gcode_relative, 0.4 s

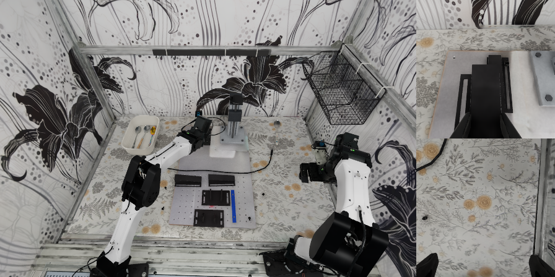R 241 -426 174, 33 -4 -94, -12 -99 0, 91. L 548 -6 114, 76 -7 -65, -10 -99 -1, 29. Camera -128 -11 869, 65 -3 -76, -7 -100 -2

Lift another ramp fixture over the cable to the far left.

T2 G91 G1 X39.2 Y26.9 Z-3.7 A-0.3 B-0.1 C0.8 S23.8
